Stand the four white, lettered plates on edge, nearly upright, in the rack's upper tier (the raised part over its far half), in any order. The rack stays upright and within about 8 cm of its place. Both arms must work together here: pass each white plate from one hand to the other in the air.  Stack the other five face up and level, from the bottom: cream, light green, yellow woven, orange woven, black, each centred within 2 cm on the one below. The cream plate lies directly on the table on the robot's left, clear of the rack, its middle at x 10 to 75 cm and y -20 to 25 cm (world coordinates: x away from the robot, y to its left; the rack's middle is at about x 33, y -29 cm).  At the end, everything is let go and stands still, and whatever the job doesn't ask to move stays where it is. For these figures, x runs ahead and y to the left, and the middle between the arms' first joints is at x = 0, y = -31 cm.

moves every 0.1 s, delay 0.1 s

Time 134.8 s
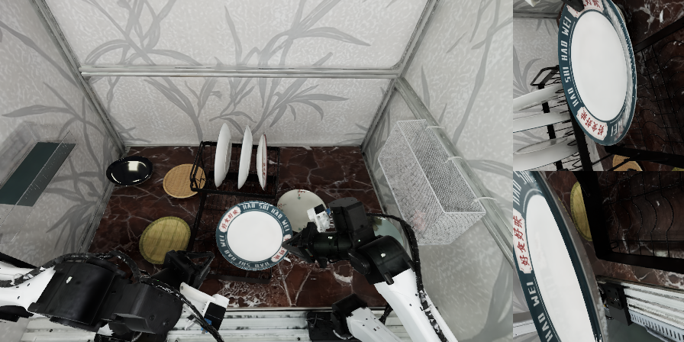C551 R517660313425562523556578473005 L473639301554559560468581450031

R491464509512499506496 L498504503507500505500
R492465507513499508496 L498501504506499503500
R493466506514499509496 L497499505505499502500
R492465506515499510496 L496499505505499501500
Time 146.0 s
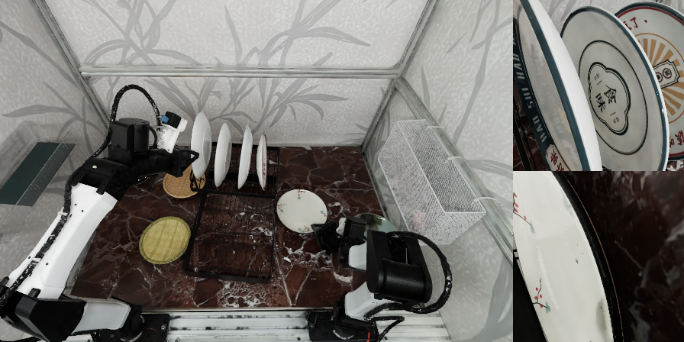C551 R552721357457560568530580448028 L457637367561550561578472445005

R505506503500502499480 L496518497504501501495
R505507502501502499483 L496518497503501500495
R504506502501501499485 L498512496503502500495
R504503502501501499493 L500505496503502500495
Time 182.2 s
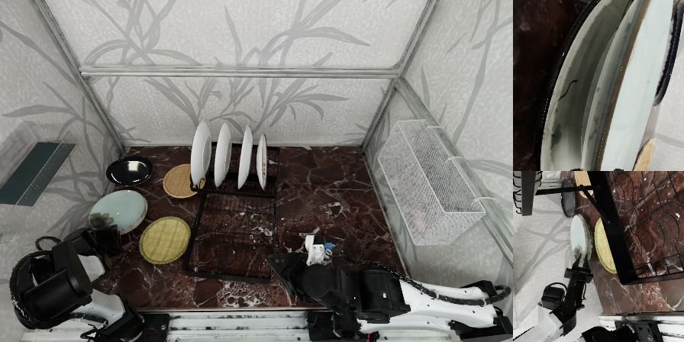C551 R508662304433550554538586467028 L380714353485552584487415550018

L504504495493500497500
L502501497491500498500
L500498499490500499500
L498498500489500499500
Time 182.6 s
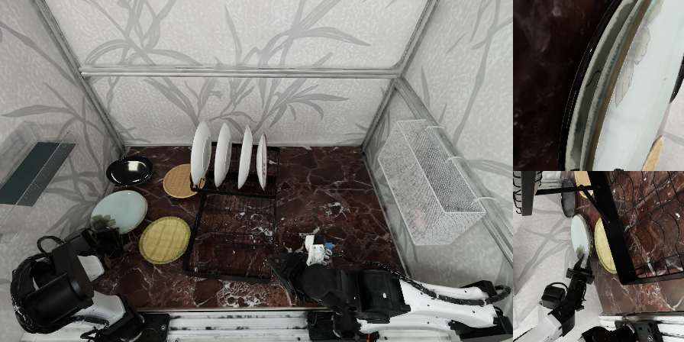C551 R508662304433550554538586467028 L382716351488557581483418555018

L499498497491499500500
L500498493493499501500
L501496491495499502500
L501495490496500502500
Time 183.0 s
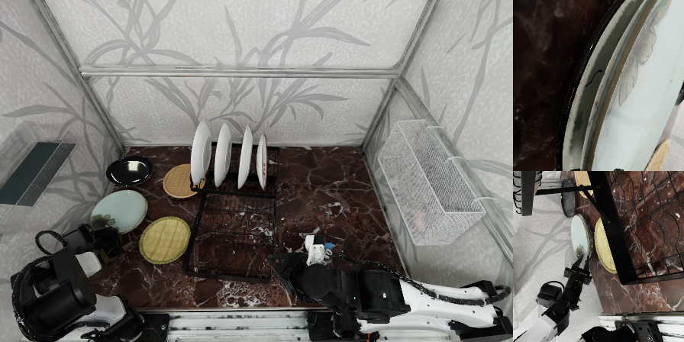C551 R508662304433550554538586467028 L381715351489562578482422560018

L501496490496500501500
L501497489496500501500
L502496487497500500500
L502494485
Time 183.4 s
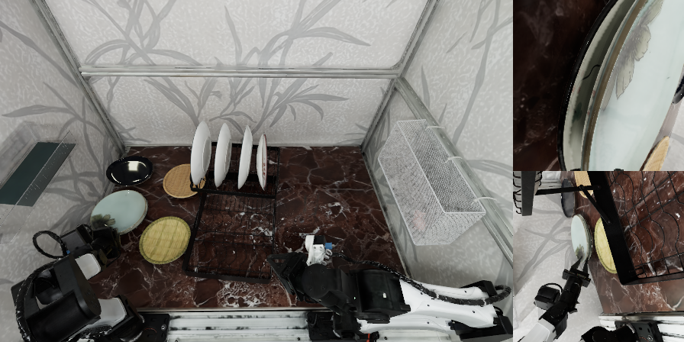C551 R508662304433550554538586467028 L382713349488563577483422561018

L504490481
L507488477496501500500
L514493469495505498500
L519497464494509497500
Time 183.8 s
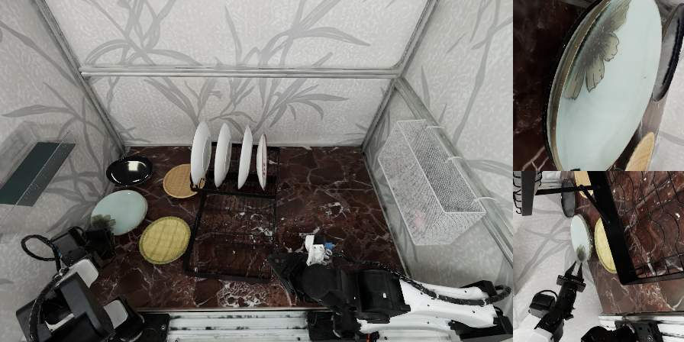C551 R508662304433550554538586467028 L380705346485558580486419557018

L524507461494517495500
L531515462495523495500
L536519465497528494506
L541515470500532495506
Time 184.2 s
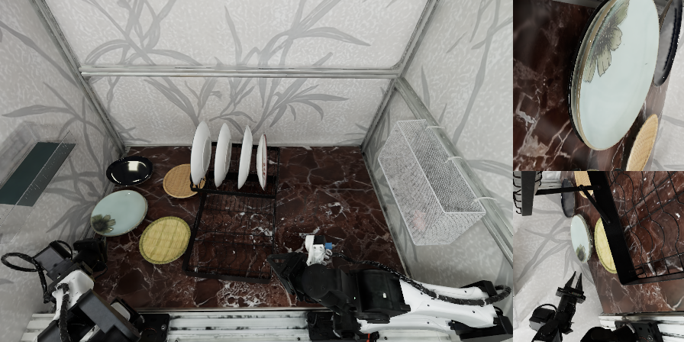C551 R508662304433550554538586467028 L381704335492558581492419558019

L543512474502533495507
L542506478504532495500
L540500482507531497500
L540497483508530497500
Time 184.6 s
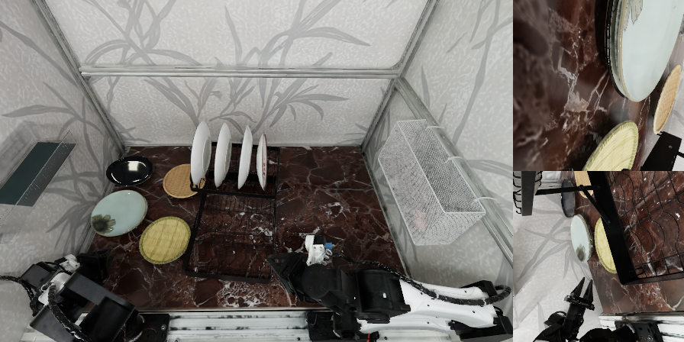C551 R508662304433550554538586467028 L387708326514558581505418558026

L540496483509529496500
L540494483509528495500
L538492485510529495500
L537490488510529494500
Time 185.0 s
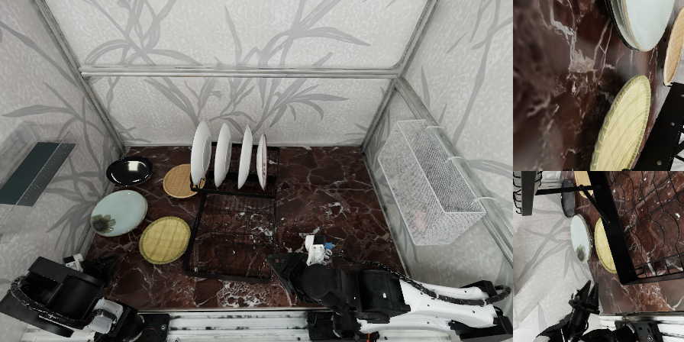C551 R508662304433550554538586467028 L393711321534553578519415549026

L534490494509523494500
L531490499506517493500
L528490502503511493500
L525491503501508491500
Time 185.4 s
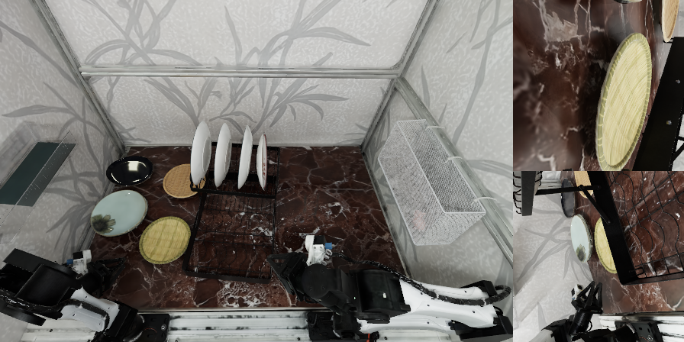C551 R508662304433550554538586467028 L397712319549548573531412537026

L522492503500505490500
L521494503500505490500
L521495503500504489500
L519495501499503489500
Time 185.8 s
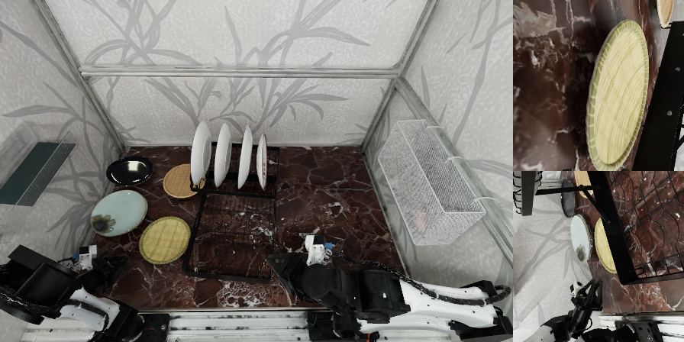C551 R508662304433550554538586467028 L399712321554547570535412533026

L517494499498501489500
L516493498498500489500
L516493497497500489500
L516492497497500488500
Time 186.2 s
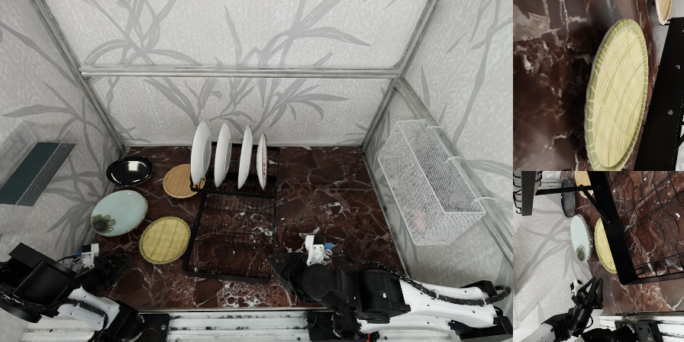C551 R508662304433550554538586467028 L400712322554546570535412531026

L516492497497500488500
L515493496497500489500
L514494496496500490500
L511495496497500492500
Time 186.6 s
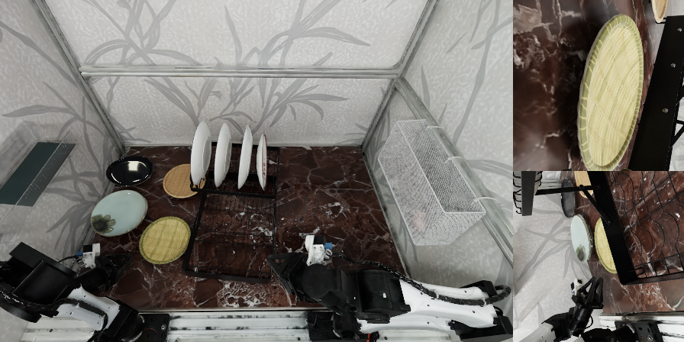C551 R508662304433550554538586467028 L401712322556544570532411531026

L508496497497500494500
L504497498498500496500
L502498499
hold
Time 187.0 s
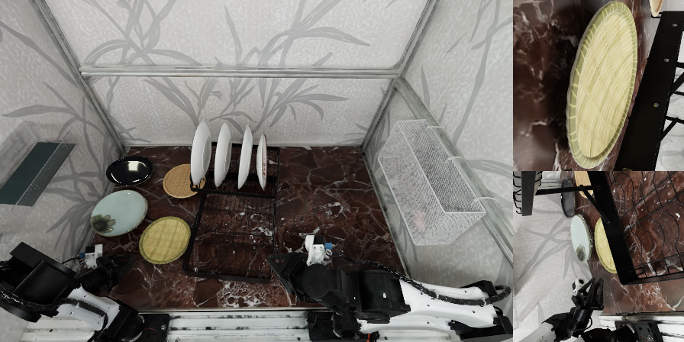C551 R508662304433550554538586467028 L404710321559543569527410533026

hold
hold
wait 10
L502511503
L505522505
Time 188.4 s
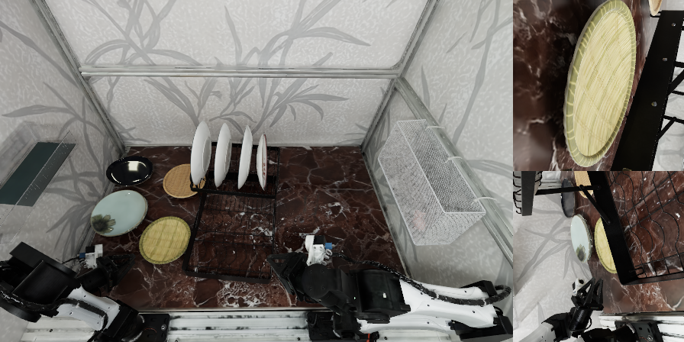C551 R508662304433550554538586467028 L404710321559542568526409534026

L507531507
L507535508
L503524511503498503500
L500513512504497504500
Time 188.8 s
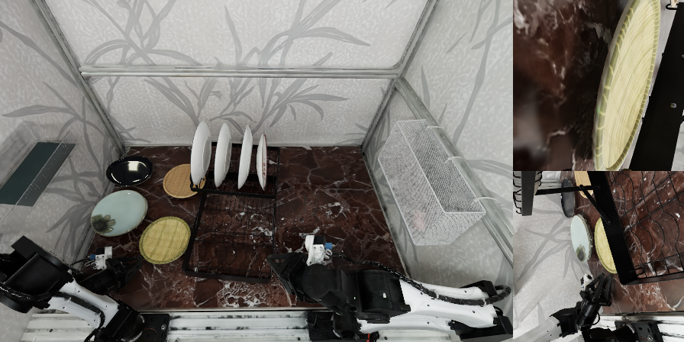C551 R508662304433550554538586467028 L408718322562543566524410536026

L500505515504497504500
L503501516504497503500
L505500517503498503500
L505500517503497503500
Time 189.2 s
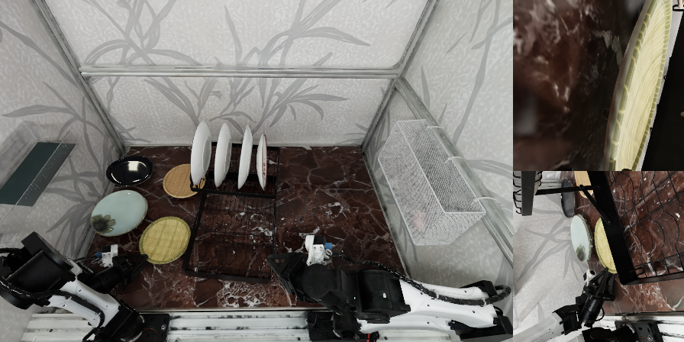C551 R508662304433550554538586467028 L410721325561543566525410535026

L500501513503497502500
L496502508502497502500
L493504504502497502481
L495506501502498502481
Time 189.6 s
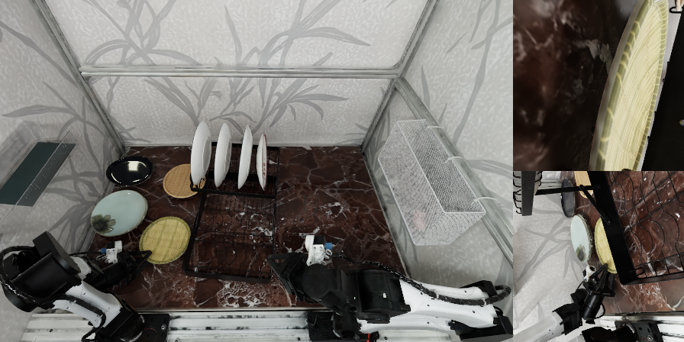C551 R508662304433550554538586467028 L412721328561542567526410534022

L496506500502499502482
L497504500502499502493
L496504499501499504500
L496504499500499504500
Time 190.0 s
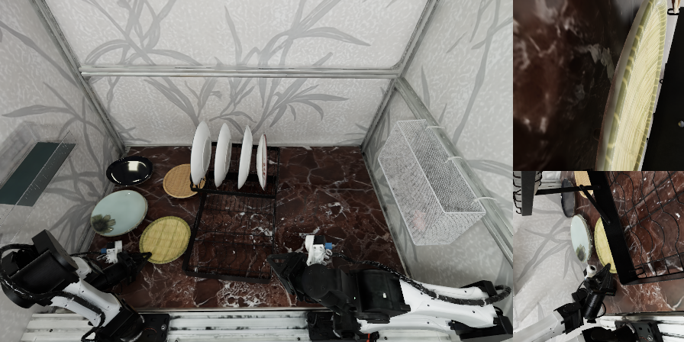C551 R508662304433550554538586467028 L412721329561541568524409533005

L496504499500499504500
L496494499501499503496
L496483499501499503496
L496467498502499502496
L498453499504500499496
L496441502505496496496
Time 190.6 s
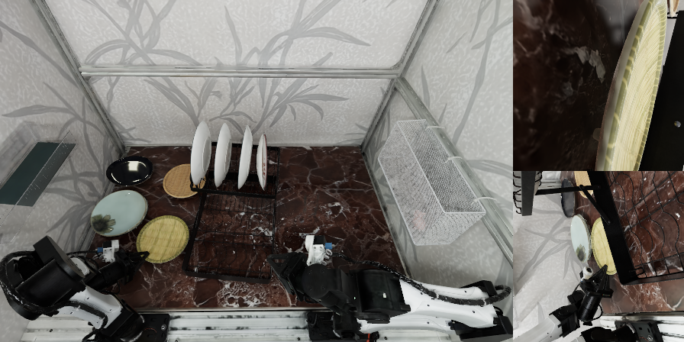C551 R508662304433550554538586467028 L410717329558543569528410533005

L495435504505492494496
L493443507505486493496
L490452511505482491496
L488465514505479490496
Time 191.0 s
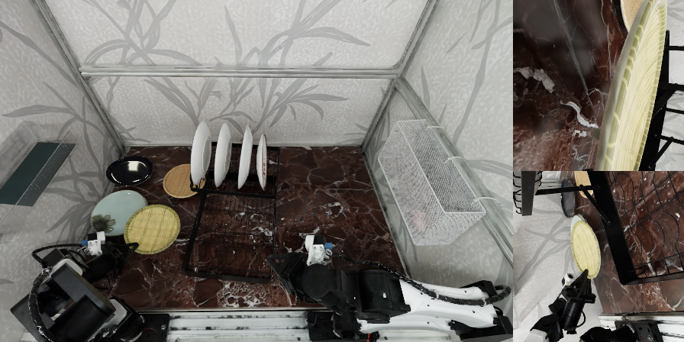C551 R508662304433550554538586467028 L406702330550543575530410532005

L485474516505477491496
L480481521505476493496
L474483525505475496496
L466483530504473499496
